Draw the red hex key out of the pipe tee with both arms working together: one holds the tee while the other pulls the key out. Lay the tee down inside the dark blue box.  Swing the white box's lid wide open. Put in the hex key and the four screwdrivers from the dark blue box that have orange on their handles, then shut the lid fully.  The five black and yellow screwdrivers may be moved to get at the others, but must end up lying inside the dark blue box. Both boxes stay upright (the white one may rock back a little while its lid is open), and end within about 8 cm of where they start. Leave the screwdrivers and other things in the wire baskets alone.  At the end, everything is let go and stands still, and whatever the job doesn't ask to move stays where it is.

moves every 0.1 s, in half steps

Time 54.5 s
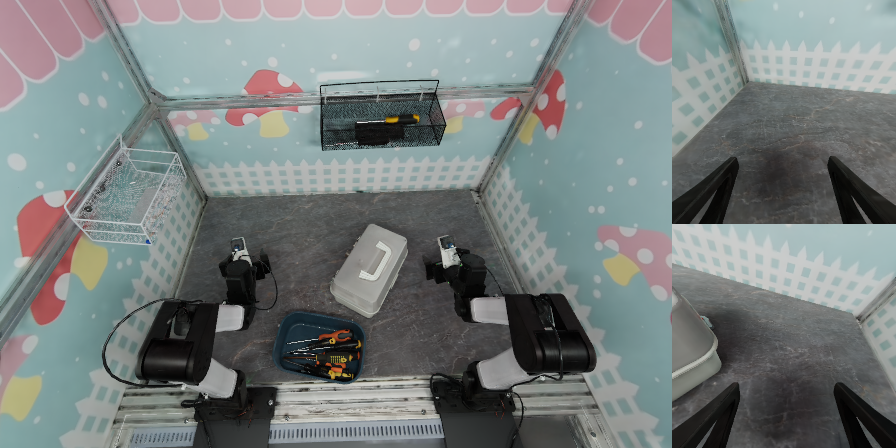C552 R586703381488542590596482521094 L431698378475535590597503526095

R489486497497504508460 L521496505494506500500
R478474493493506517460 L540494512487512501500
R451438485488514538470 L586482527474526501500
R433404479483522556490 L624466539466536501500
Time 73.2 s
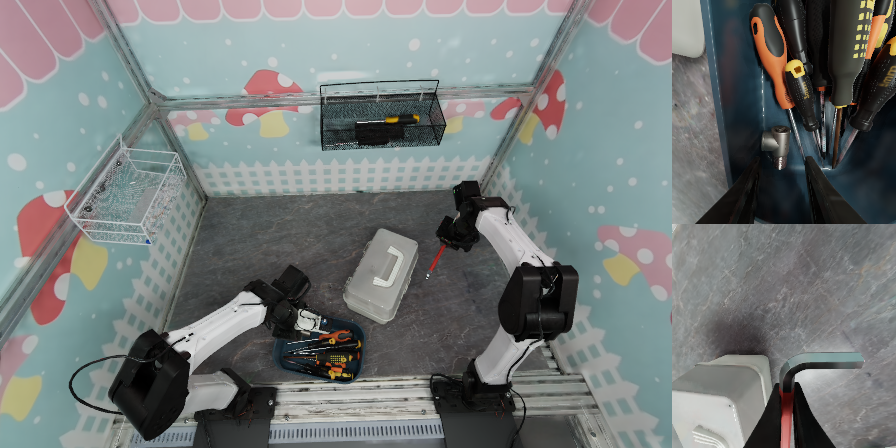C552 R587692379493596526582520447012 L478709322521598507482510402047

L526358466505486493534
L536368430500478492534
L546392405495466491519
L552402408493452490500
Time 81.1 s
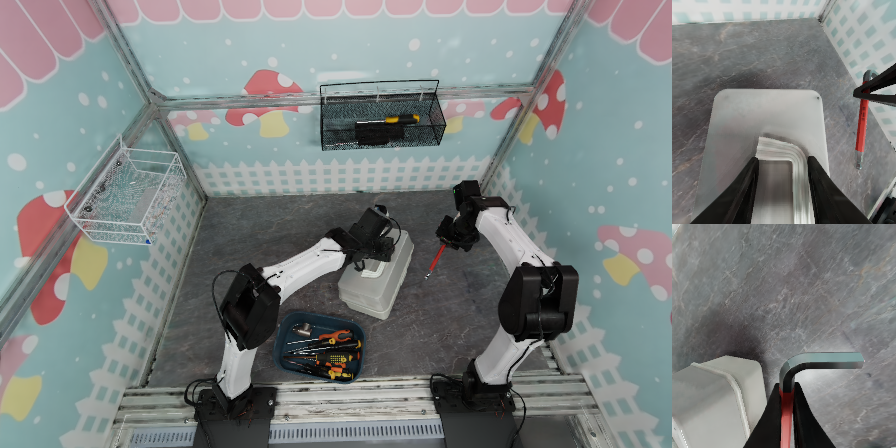C552 R587692379493596526582520447012 L539686374545577545587473458051

L485434492459508427490
L485434492460508426490
L484436491462508424490
L484440491462510424490
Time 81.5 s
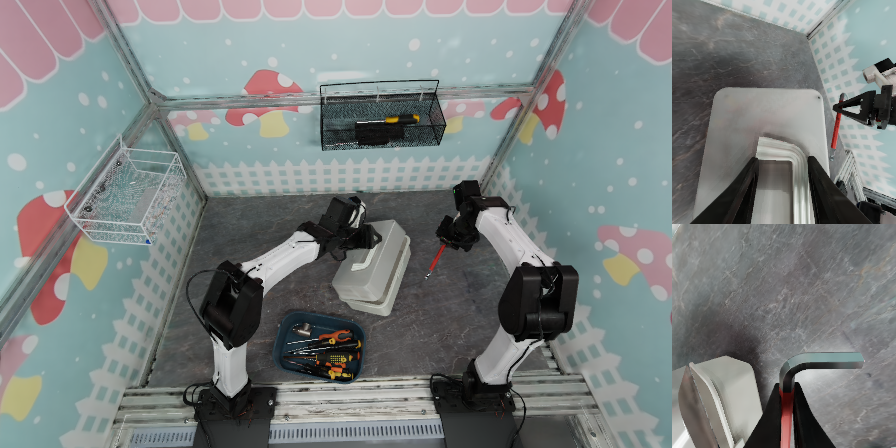C552 R587692379493596526582520447012 L529682379568566533574439470051

L481440493463510426490
L481442493463510426490
L479440495463510426490
L479442497466508426490
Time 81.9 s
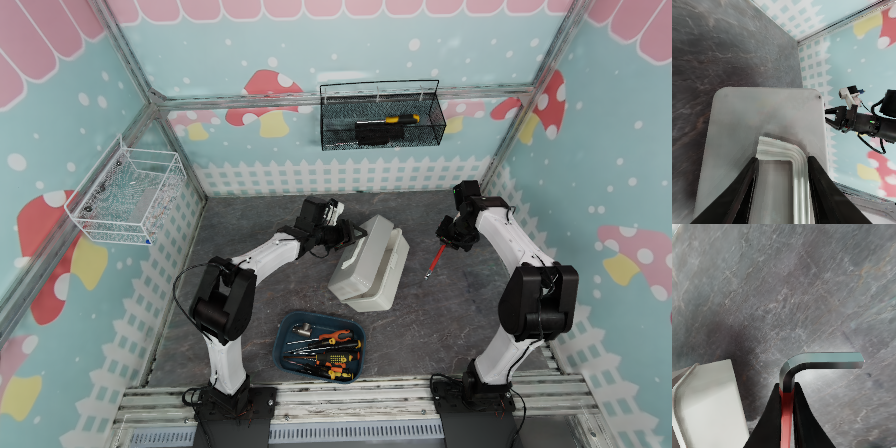C552 R587692379493596526582520447012 L520684382583550524553416489051

L478442506470508425490
L479446516480506427490
L475450526487506431490
L483446523503504444490
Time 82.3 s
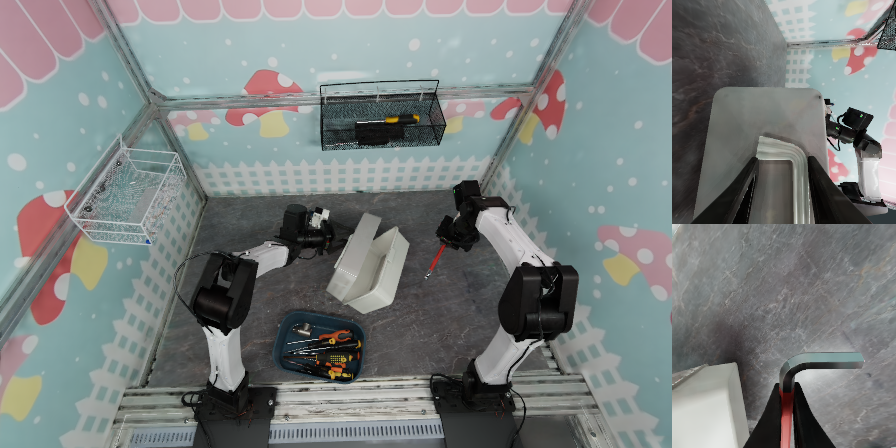C552 R587692379493596526582520447012 L513688385594529520527404509051

L490438522518504457490
L502424511526504469490
L508414509530506476490
L510414505531506480490
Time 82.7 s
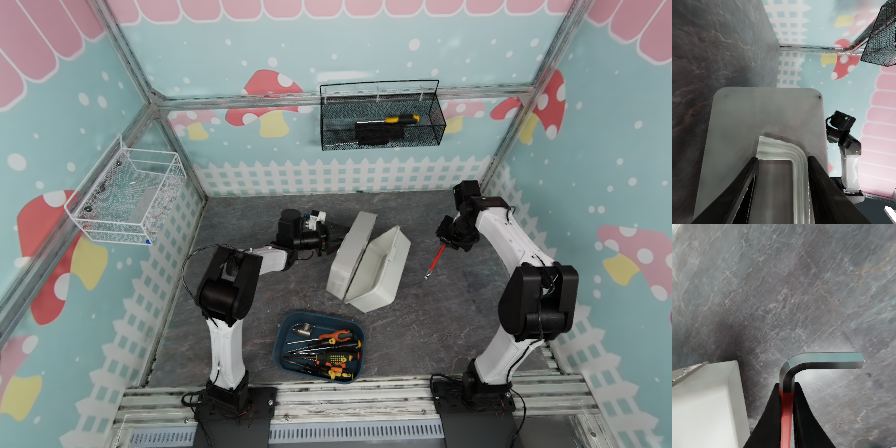C552 R587692379493596526582520447012 L512688387596519520517402511051

L508424503529504485490
L507434505525502489490
L505440506522500488490
L504446507519500491490
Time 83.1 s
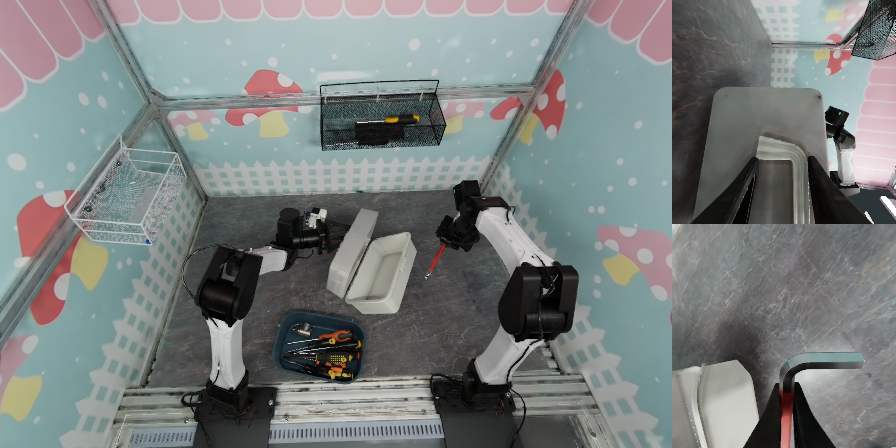C552 R587692379493596526582520447012 L512685386597515519514401507051

L503450506519500494490
L503458506517498495490
L501466507513498496490
L500472506509498498490
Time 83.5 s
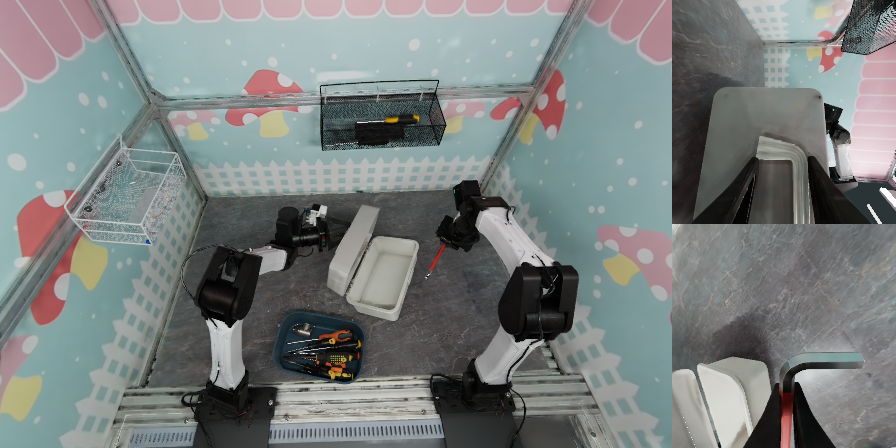C552 R587692379493596526582520447012 L513681387598511519511401501051

L501482504507498499490
L500494503
hold
hold
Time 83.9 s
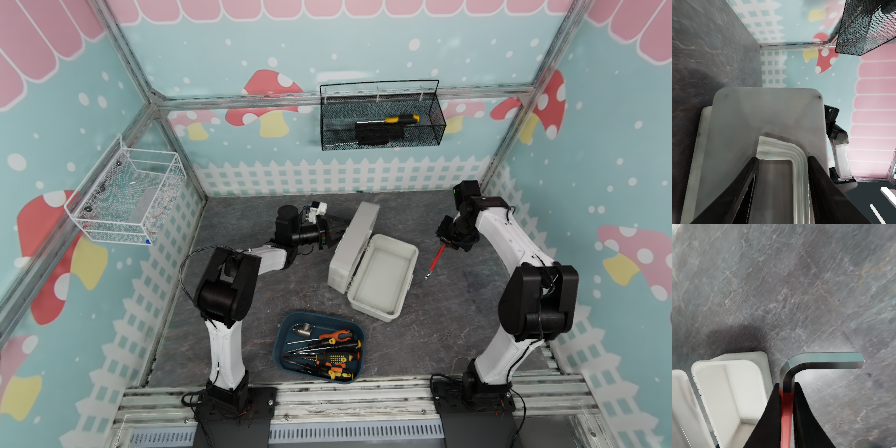C552 R587692379493596526582520447012 L513679387597511520511401499051

hold
hold
hold
L500500497500502500514
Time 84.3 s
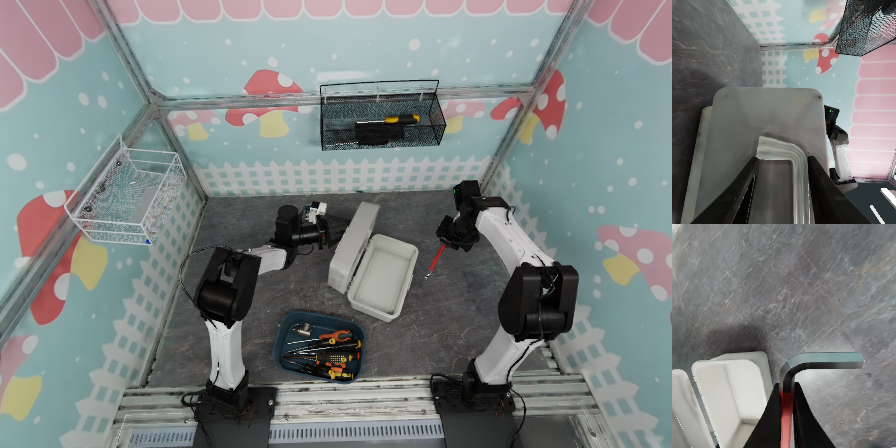C552 R587692379493596526582520447012 L513679387597511520511401500052

L500500497500500500510
L500500497500500500508
hold
L499504499
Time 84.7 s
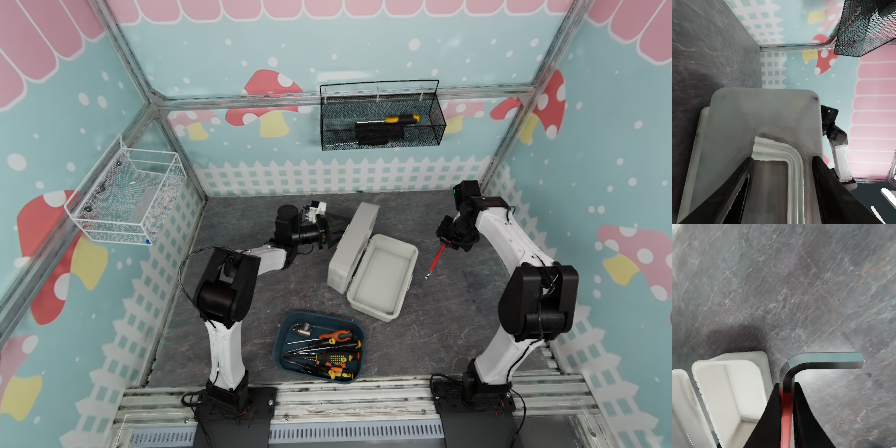C552 R587692379493596526582520447012 L513679388597511521511401499061

L499506499
L486508502503504503500
L471514507507506505500
L455500516512508508500
L442486525515508511500
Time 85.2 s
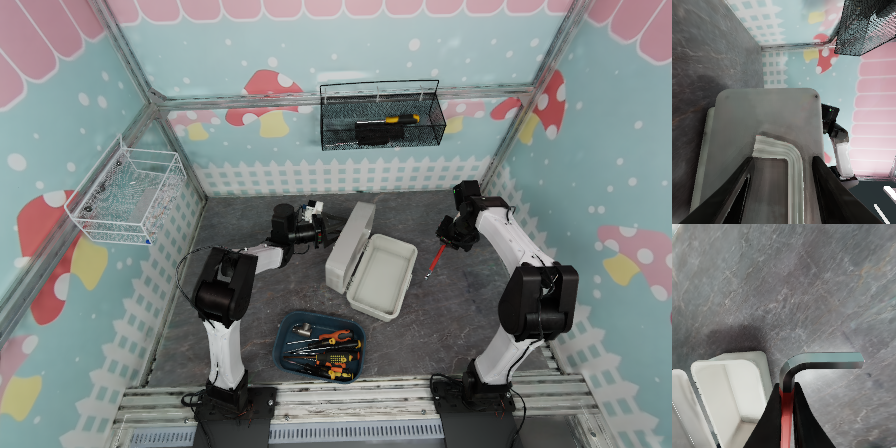C552 R587692379493596526582520447012 L509679389597512520513401497061

L439488533522508518527
L436494536528510526527
L449530524522512534521
L460568509513514539507
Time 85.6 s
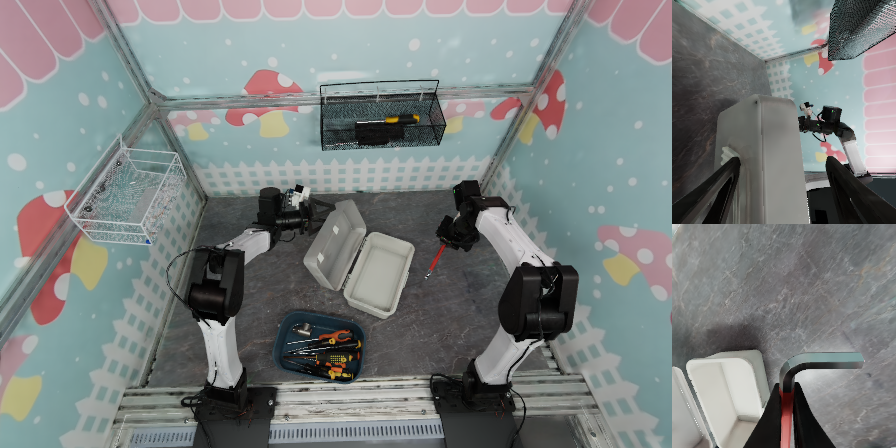C552 R587692379493596526582520447012 L498675397595520522525405482092

L465590499500514533500
L463602501490514522500
L451590509482510513500
L437572516481508506500
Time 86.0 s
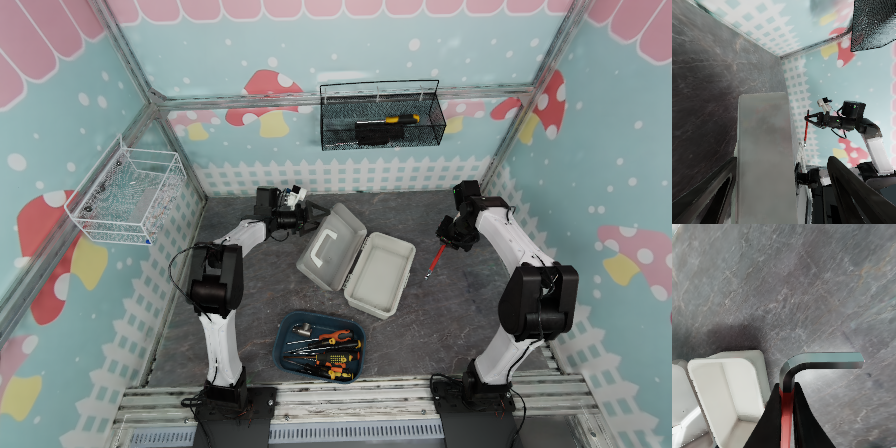C552 R587692379493596526582520447012 L492684400593532520536409480093

L443538514483506502500
L454516509485504498500
L478498493485508498460
L494490481485510498460
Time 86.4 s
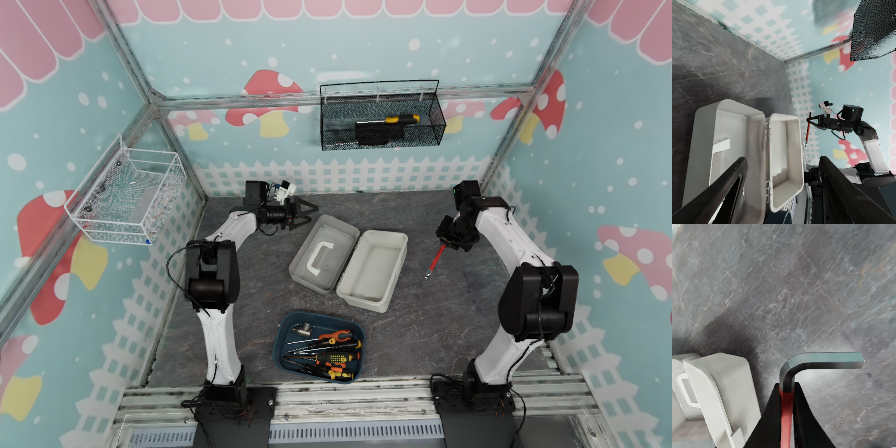C552 R587692379493596526582520447012 L485681403592533520537409481065

L503454468489514502472
L504420456491516505492
L510406427502526511500
L514406396512534519500
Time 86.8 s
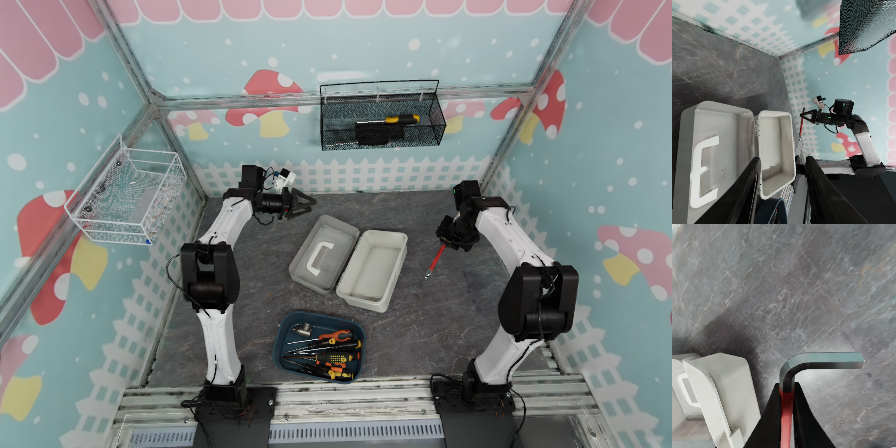C552 R587692379493596526582520447012 L485667400592537516540412474048

L519442357518546529500
L525472333525554537500
L527502317529560544500
L523518316534562547500
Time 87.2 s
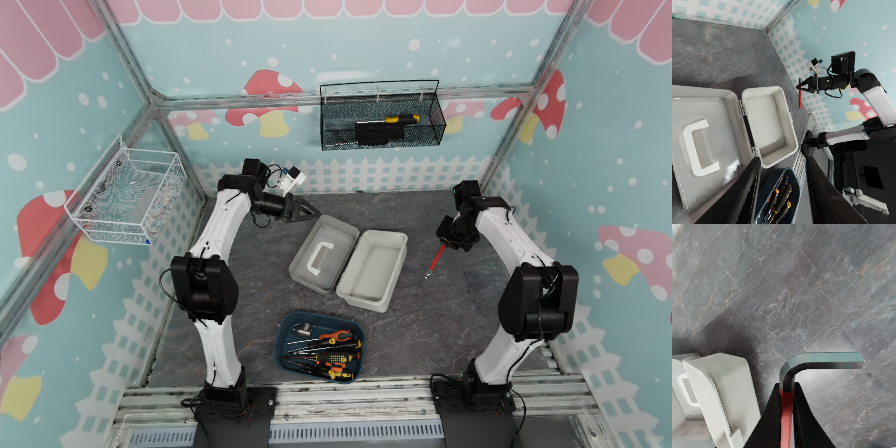C552 R587692379493596526582520447012 L489658379586551502545427448048

L517530318536562549500
L514534324538562549500
L512550334538562549500
L510564341538560552500
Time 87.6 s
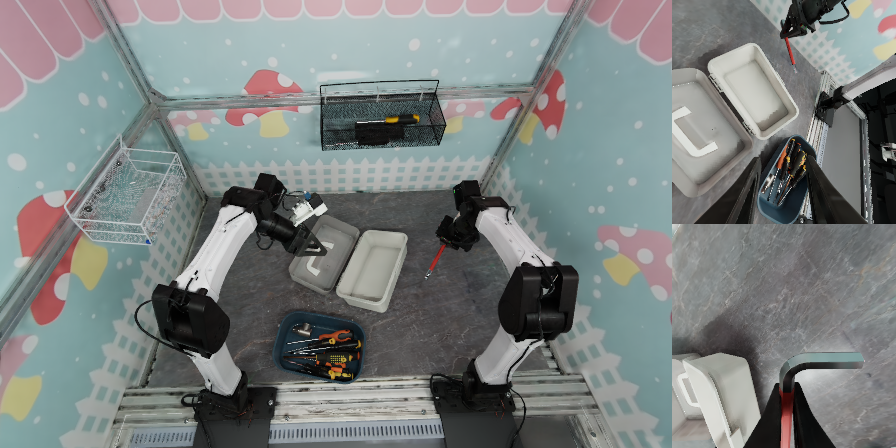C552 R587692379493596526582520447012 L494660352571570492538453420048

L507590352535558552500
L505606364534554553500
L503622384531548550500
L504630400530544548500
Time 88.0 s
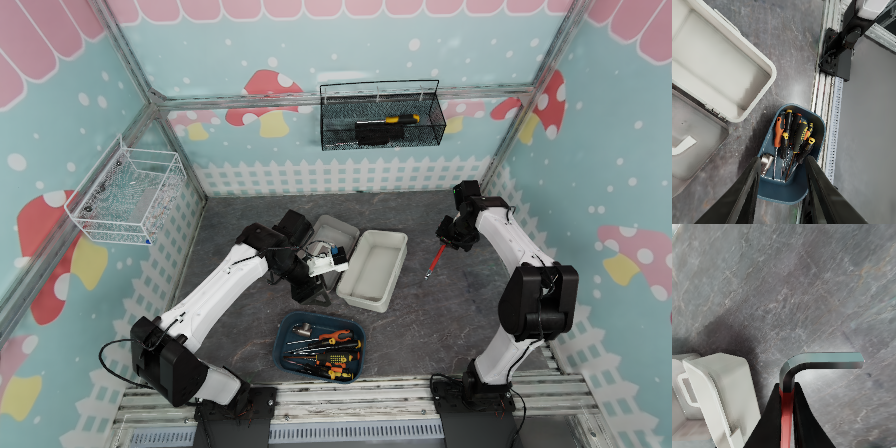C552 R587692379493596526582520447012 L497672329552585488521474406048

L504634408530540546500
L505634412530538546500
L504622421529534541500
L507610432529528538500
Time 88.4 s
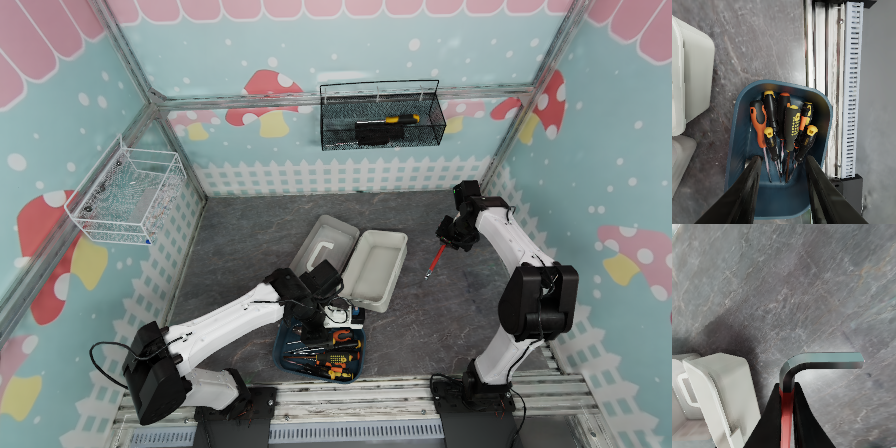C552 R587692379493596526582520447012 L498692310529595490498490400048

L501582456523516528500
L497562473517508522500
L493540493509500516500
L490528498504496513500
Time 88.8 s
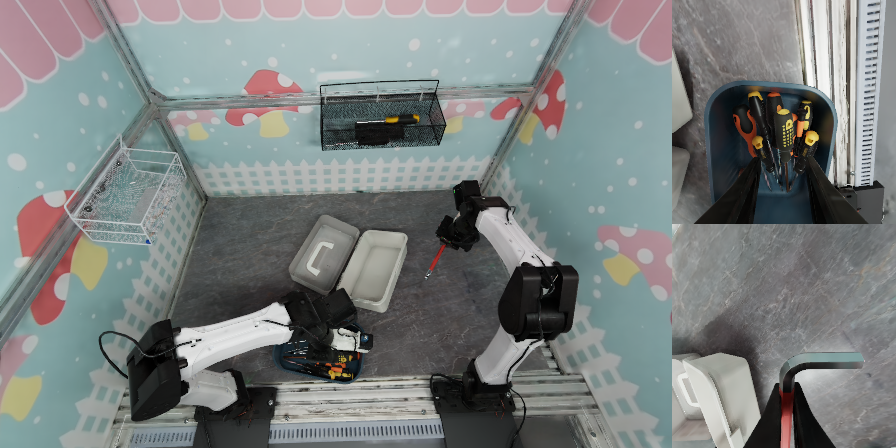C552 R587692379493596526582520447012 L501700304521598500489502401048

L486524496498496513500
L483524493496498514500
L484524491494498514500
L482524489494500514500
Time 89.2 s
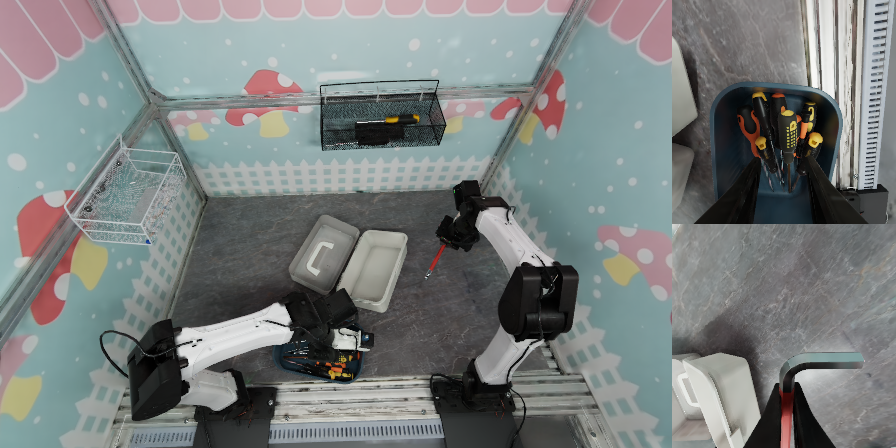C552 R587692379493596526582520447012 L501701305520598502490504401048

L482522489494500514500
L485516489495500510500
L488508492495500507500
L493504495
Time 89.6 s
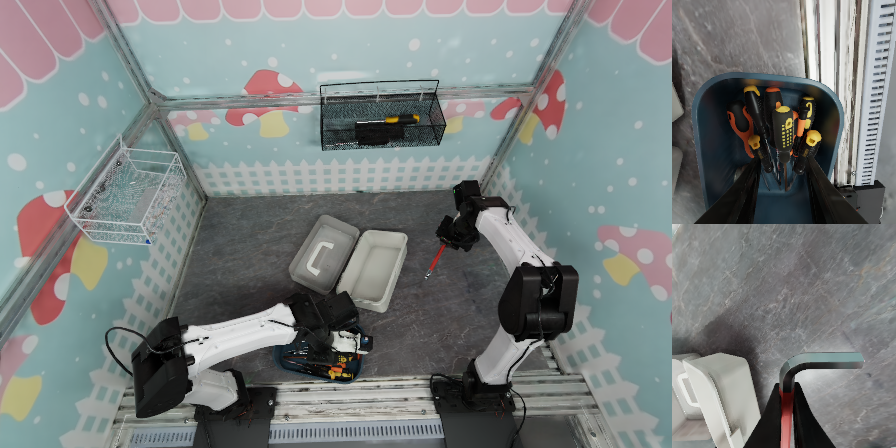C552 R587692379493596526582520447012 L499703304516599500490501401048

L496502498
hold
hold
hold
hold
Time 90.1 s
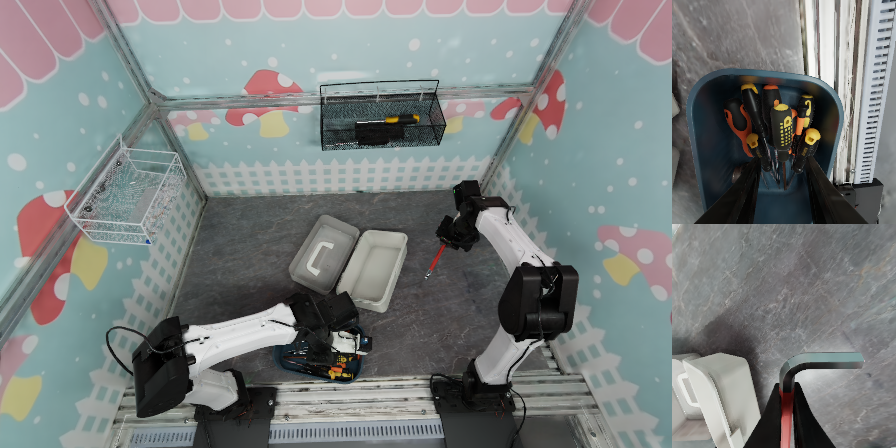C552 R587692379493596526582520447012 L499704304514599499490501401048

L506516500500498497489
L507534502500496497489
L510550502500494497494
L514556506502492496500
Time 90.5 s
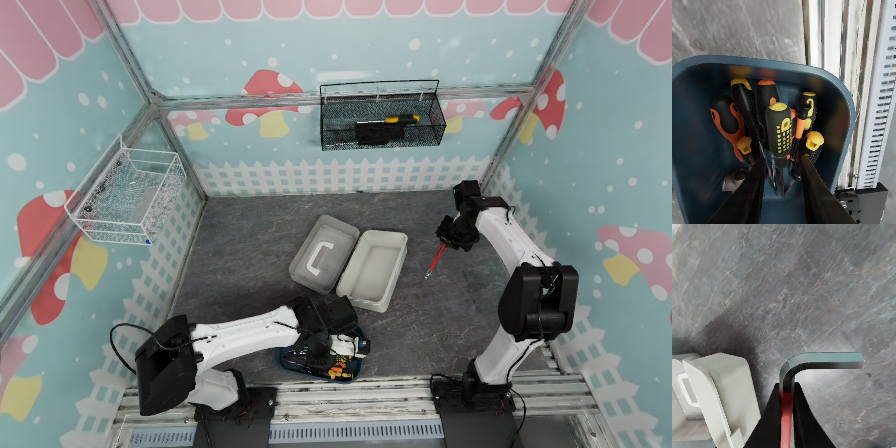C552 R587692379493596526582520447012 L497709303512599498491499400038

L519546510505494493500
L521538511505496490500
L522520510505498490500
L519508510506498492500
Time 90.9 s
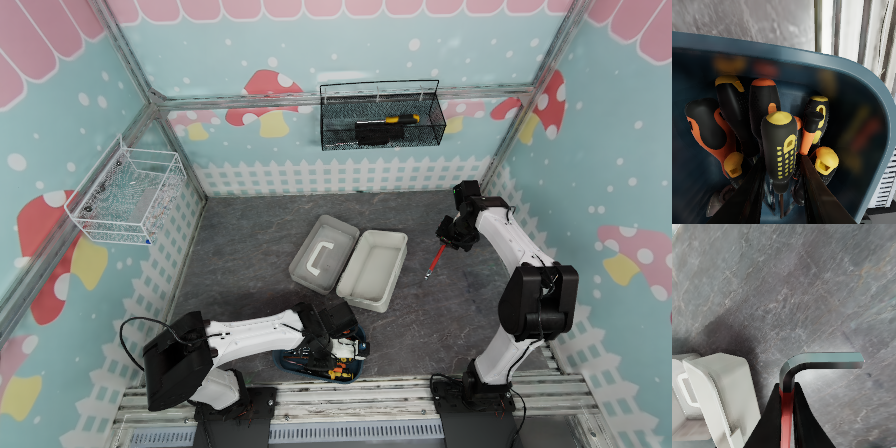C552 R587692379493596526582520447012 L498716303513599498493499400038

L516498509505498493500
L512498505503500495500
L510498505
L508498503
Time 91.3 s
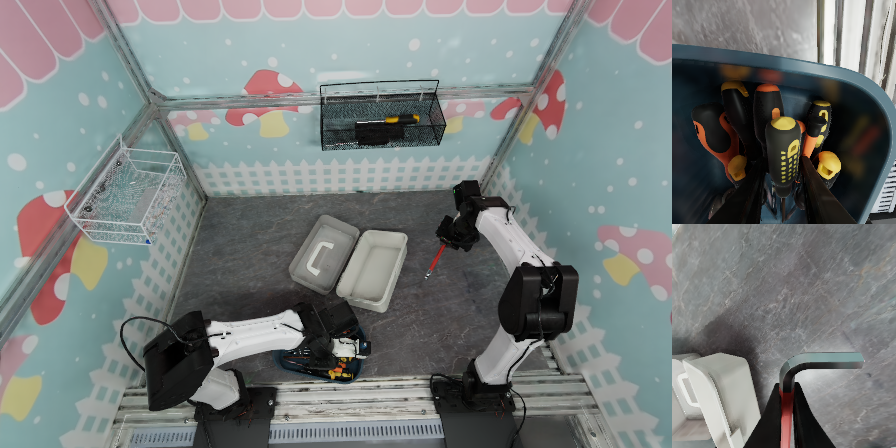C552 R587692379493596526582520447012 L499716304514599499493500400038

L508498503
L504500502
hold
hold
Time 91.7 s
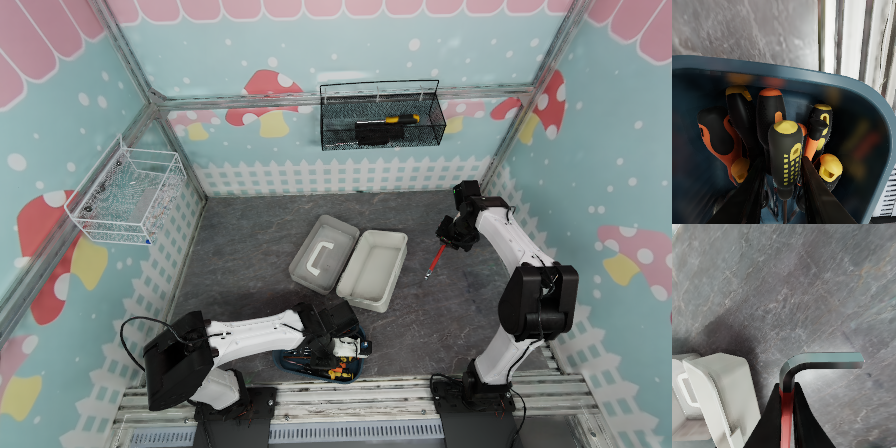C552 R587692379493596526582520447012 L500715304516599500493501400038

hold
hold
hold
L499500499500500500463
L500500500500500500463
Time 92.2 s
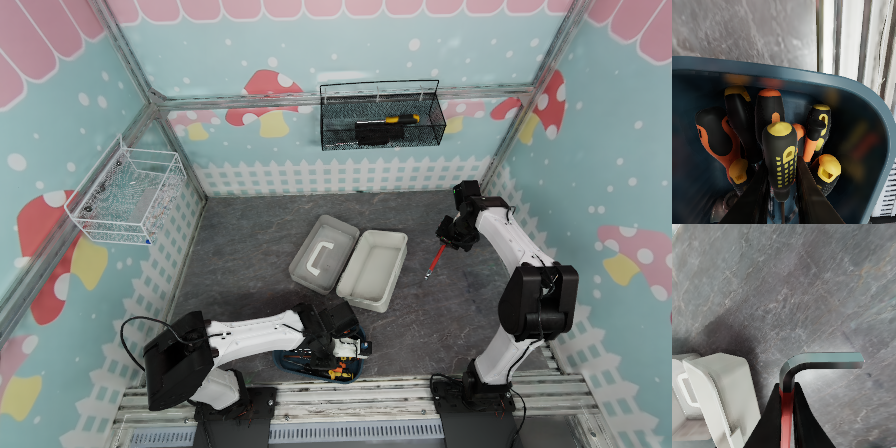C552 R587692379493596526582520447012 L500716304516599499493501400026

L499500501501498501475
L500500503501498501475
L500500503501498501475
R480488502499498499490 L500480503
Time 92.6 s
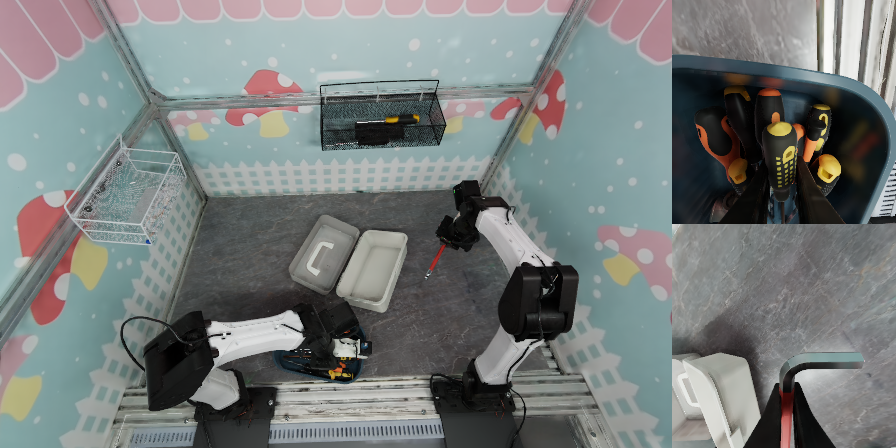C552 R587692379493596526582520447012 L500716304516599500493501400027

R459478502497498497490 L500462503
R413454505496494493490 L499430501
R378438505492492488490 L503400500
R353452500488492484490 L502376493
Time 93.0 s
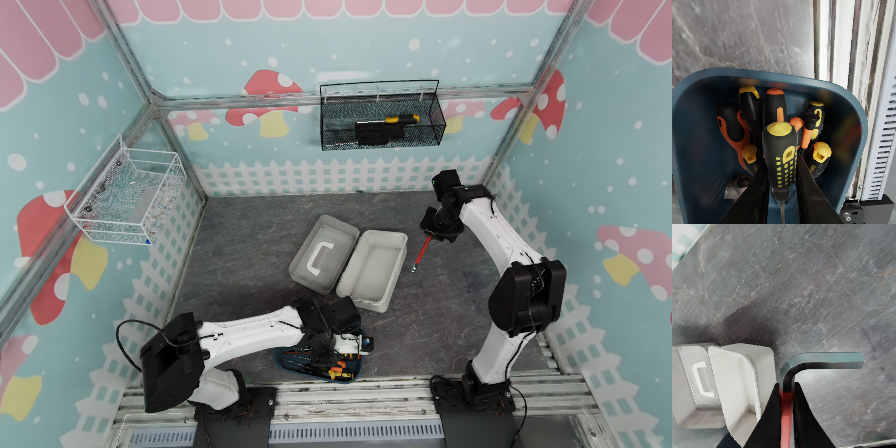C552 R571683383493596527587519454012 L501707305515599501494502400027

R350474495484496482490 L495368483
R363528485478500479490 L483394440497498503490
R375566486479502476490 L474420402496494504490
R393596486480504475490 L461446379495486507490
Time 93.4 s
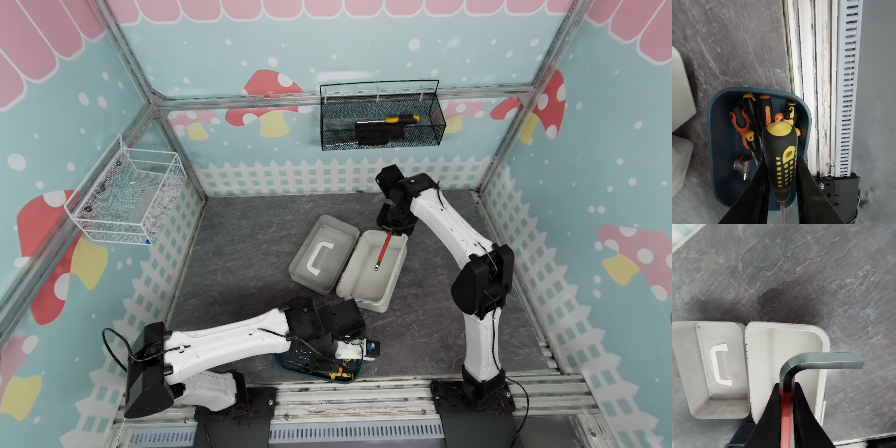C552 R543685384498598522591511460012 L501692295517599501491503400027

R406606491484502476490 L454454383495476507490
R446610494491504484490 L429464432495454510490
R483610496496506487490 L403472479495436512490
R511598498500506492490 L376482536495422518490
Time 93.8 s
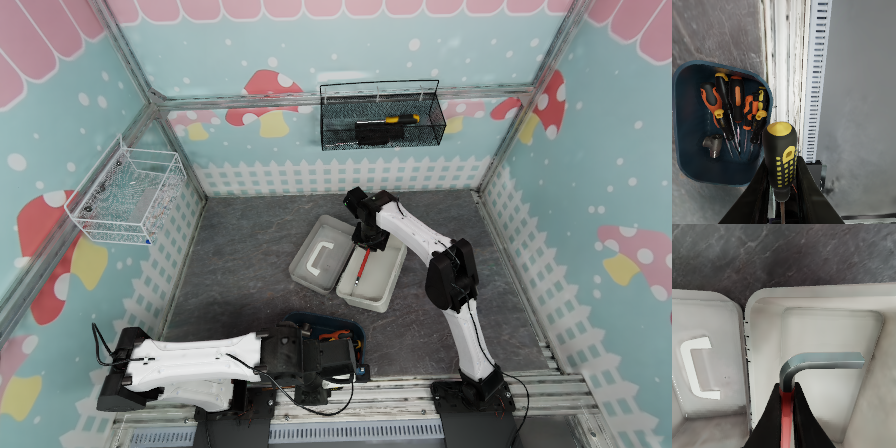C552 R531704381504599514592501462012 L493686283514599501507500400027

R522586504505506493490 L359492565494418524490
R518562511507506496490 L364500579494424524490
R515542514509504498490 L376502574495438521490
R513516515510504499490 L382508563493454519490
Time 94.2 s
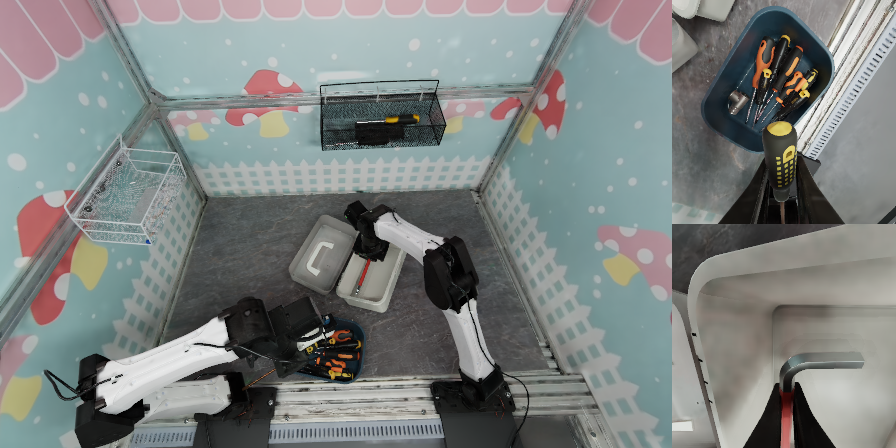C552 R533715380505599514592501461012 L479684299514599507551499414027

R515508511506504497490 L377516551490466525490
R517500504504504496515 L376524544489478526490
R517496504503504495515 L378526537486486526490
R517496501503504495513 L384526542486488520490
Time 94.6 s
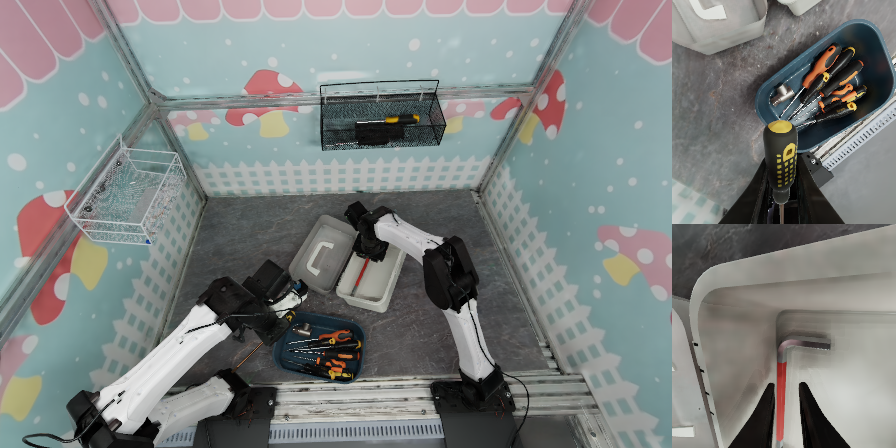C552 R532716382504599516592502460025 L465685315509599512571502430027

R519496497500504494500 L397524550486488515490
R516496497 L408522577493484504490
R513496496 L420516609502482496490
R507474496 L433506630515480489490
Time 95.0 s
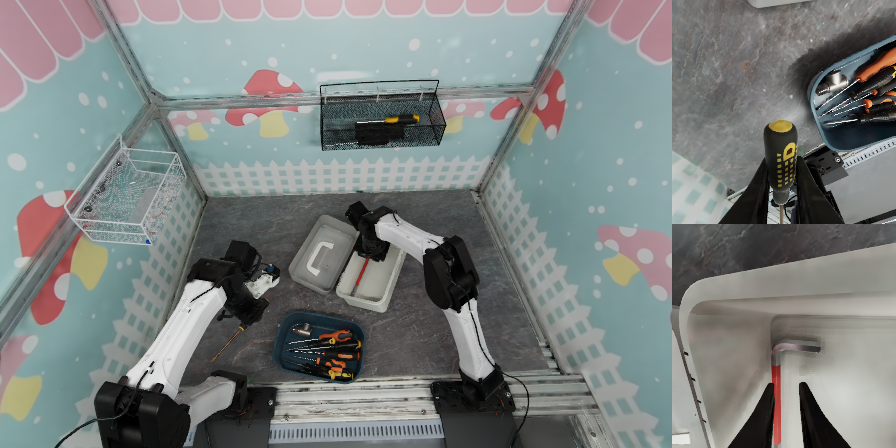C552 R534716382506598516591501459025 L448690324501600503581501442027

R500454497 L447496642522482486490
R489412499 L465488614523488487490
R478376506504498502500 L478486589520492490490
R475388493500490500496 L493484552516498491490
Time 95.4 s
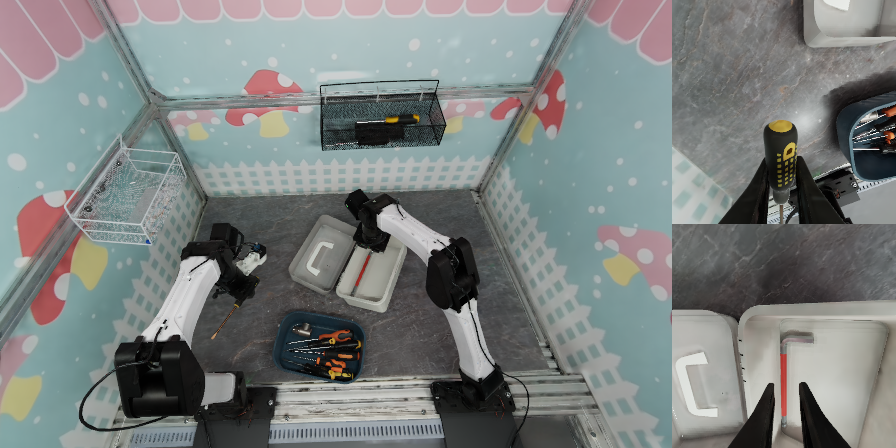C552 R532702385505598520591504458025 L440693342504599510588501452027

R482426471493486495500 L501482531512502492490
R470480428486466491500 L503482519509502495490
R456506403486446491500 L505482514509502495490
R437508382492426494500 L505484514507502496490
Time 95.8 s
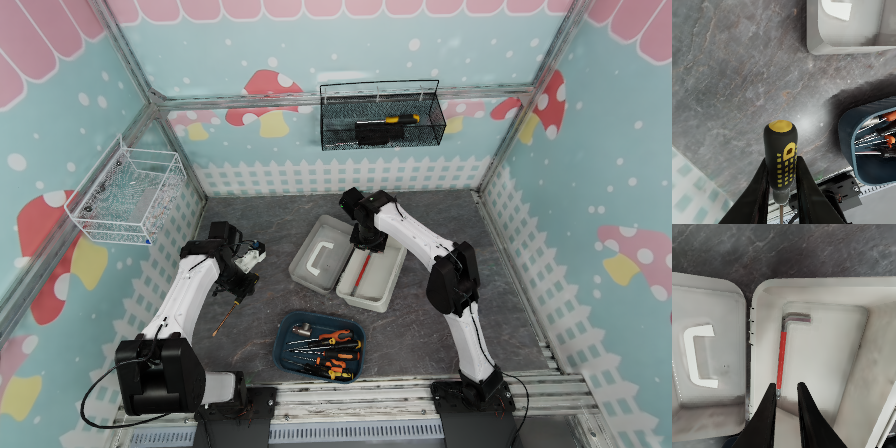C552 R529697375507598516596498472022 L440692343505599511588501453027

R417492384499416501500 L504484513507502496490
R406484389502410509500 L504486513507502496490
R400488391504408510500 L501490507
R404498387500406508500 L500494503
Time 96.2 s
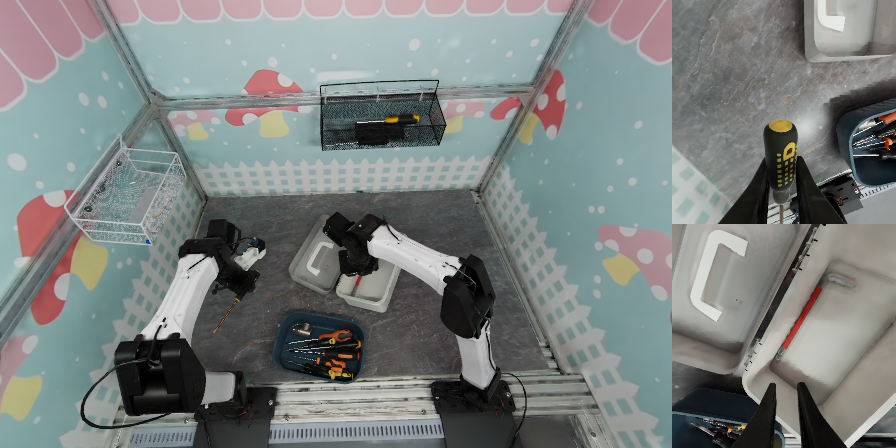C552 R518696356501599517599497514022 L440691345506599514588501452027

R404502387498406507500
R404506384498406507500
R406508380498406507500
R408514376497406508500
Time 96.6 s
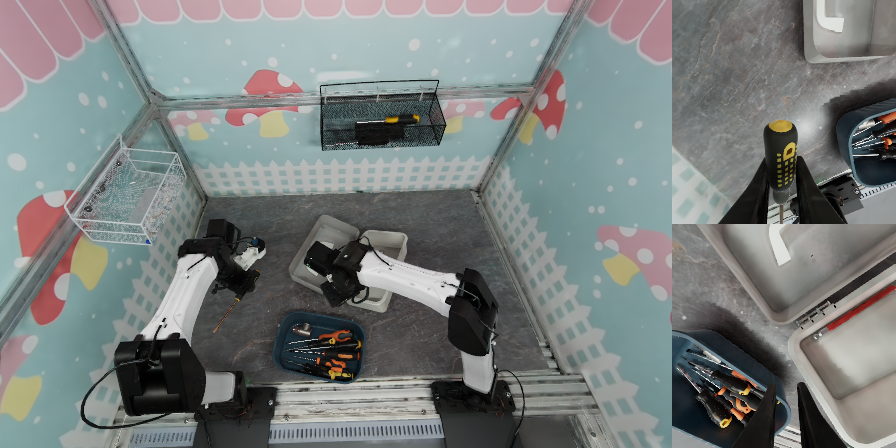C552 R506697338493599515583497556022 L440691345507599514588501452027

R408518376497406508500
R408522376495406507500
R408526376495406507500
R416532385494414505500
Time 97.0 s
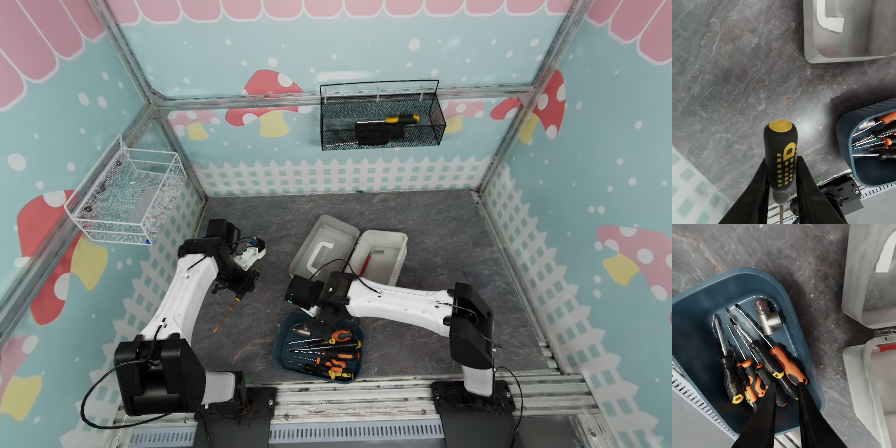C552 R494699320487599510550498587022 L440691345507599514588501452027

R424540394494420503500
R439542420494438500500
R449536441493452501500
R459520464493470504500
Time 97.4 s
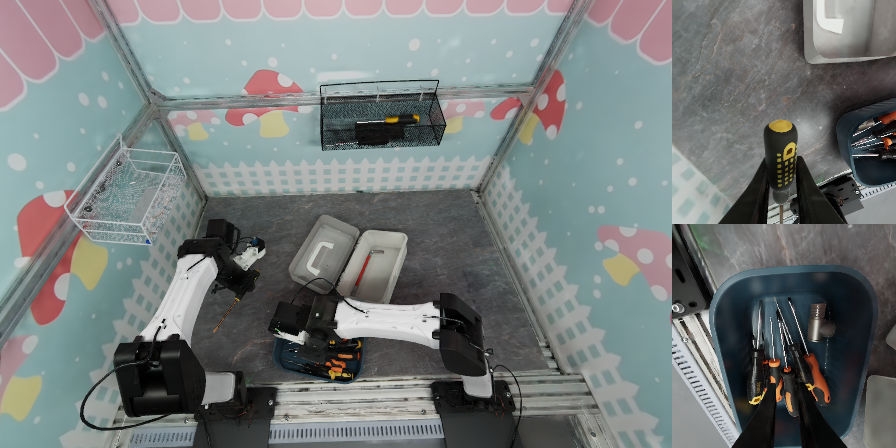C552 R488703309487599506525498597022 L440690345507599515588501452027

R466510477494482505500
R473510484494488505500
R475512484494490503500
R477512483494490503500
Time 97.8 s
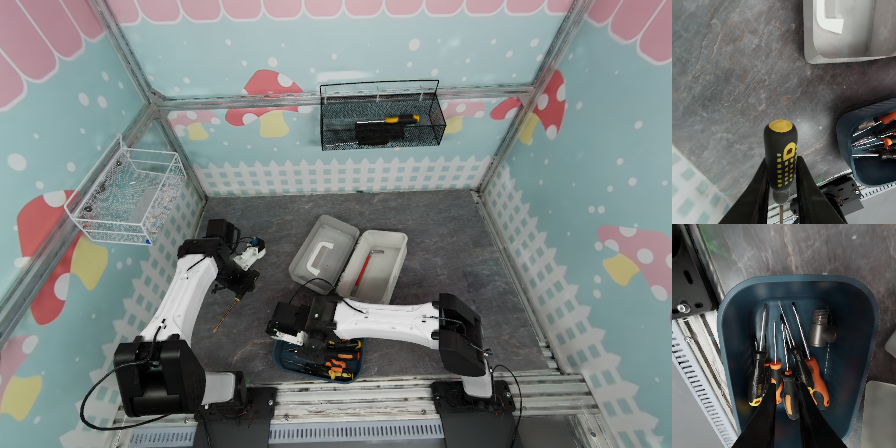C552 R486703309485599505521498598022 L440690345507599515588501452027

R478512482494490503500
R482512483494492503500
R489508488496494501500
R492504494
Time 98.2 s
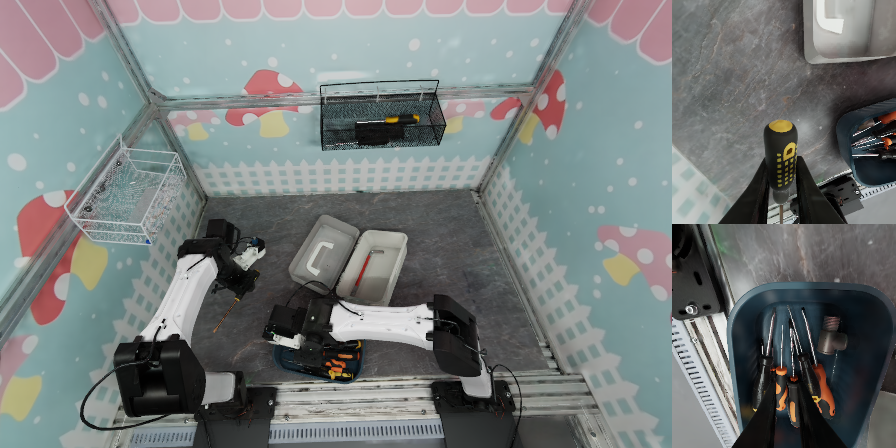C552 R484705307484599503517500598022 L440690345507599515588501452027

R496500498
hold
hold
hold
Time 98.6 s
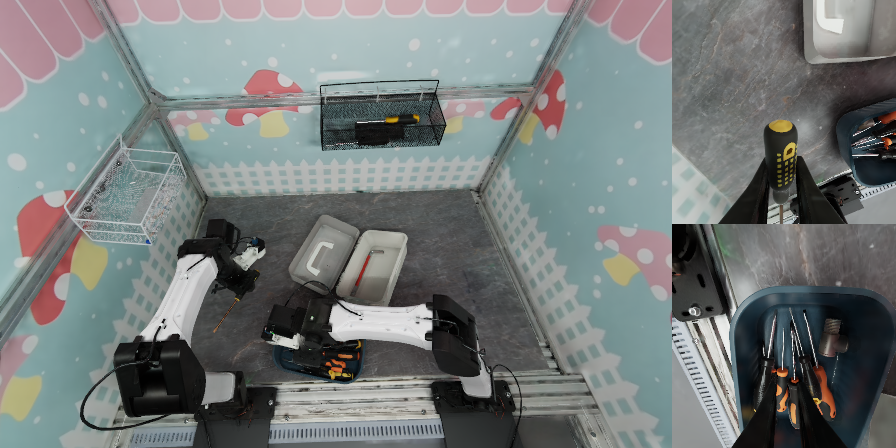C552 R484705306484599502517501599022 L440690345507599515588501452027

R501518499500502500488
R502538496500504500488
R505560493499504499494
R510576493499504496500
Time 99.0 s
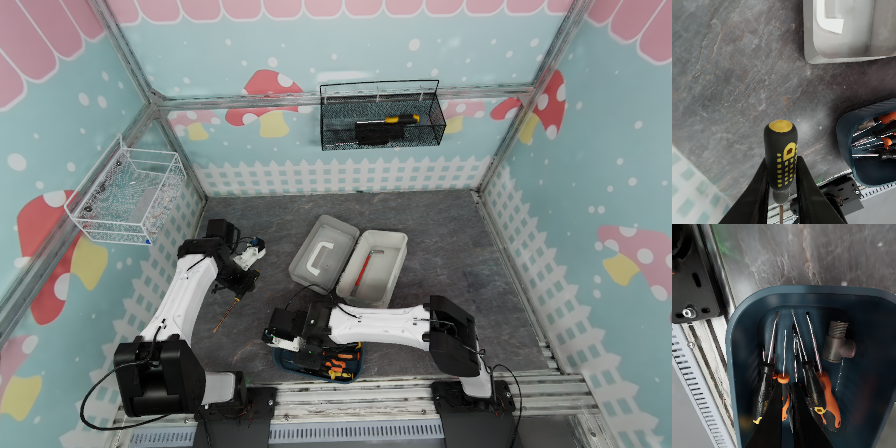C552 R483709306483599502516501599010 L440690345507599515588501452027

R507576496499506496500
R503570500
R501558501
R501552501
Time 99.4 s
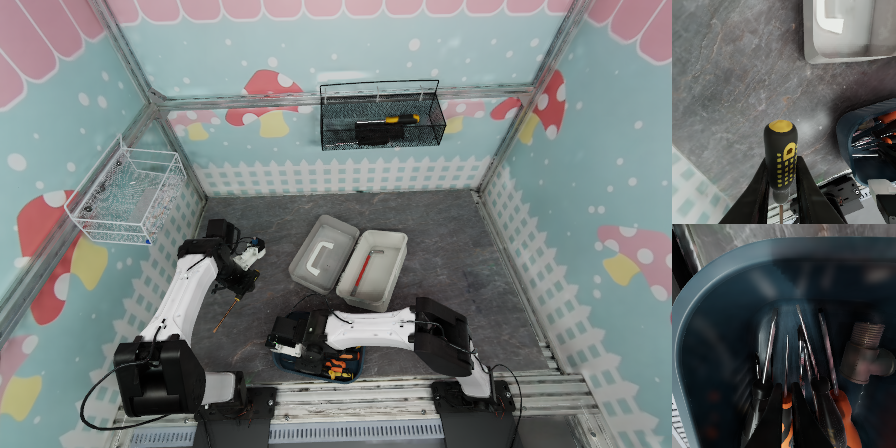C552 R484719305484599502517501599010 L440690345507599515588501452026

R504536502
R506524500
R508514500
R510512499
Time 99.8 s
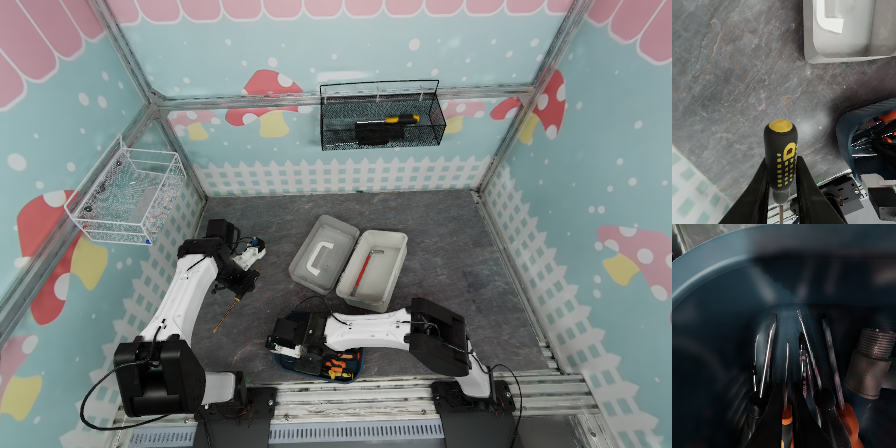C552 R483721306483598502517501599010 L440690345507599515588501452026

R513514499
R513512499
R510508499
R506504500
